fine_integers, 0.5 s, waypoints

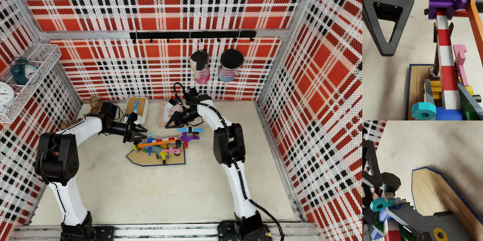R 442 -2 146, -13 84 -53, 49 -41 -77, 0. L 393 104 155, 3 -92 -40, -100 -3 1, 32. Camera -133 -64 879, 64 0 -77, -1 -100 -1
44174,-217,14561,-20424,-6235,-1606,0,39311,10402,15471,15352,-14773,10031,3155

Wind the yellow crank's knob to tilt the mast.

44228,-921,15856,-20408,-6308,-1557,0,39285,11971,16261,15365,-14717,9985,3182
